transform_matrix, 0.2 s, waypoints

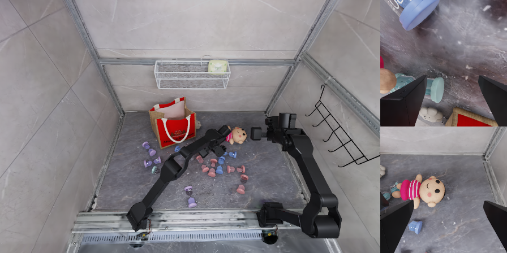R 353 -314 271, 74 -3 -67, -2 -100 1, 86. L 403 -68 48, 40 -1 -92, -57 78 -26, 63. Camera -122 81 885, 63 -2 -77, -1 -100 2
right matrix: 0.674 -0.023 0.738 0.353 -0.006 -1.000 -0.026 -0.314 0.739 0.013 -0.674 0.271; gripper: 0.086
left matrix: -0.714 -0.573 0.401 0.403 -0.631 0.776 -0.014 -0.068 -0.303 -0.263 -0.916 0.048; gripper: 0.063

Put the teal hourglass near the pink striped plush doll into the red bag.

right matrix: 0.674 -0.023 0.739 0.353 -0.006 -1.000 -0.026 -0.314 0.739 0.013 -0.674 0.271
left matrix: -0.534 -0.730 0.426 0.409 -0.837 0.530 -0.141 -0.076 -0.123 -0.432 -0.894 0.065
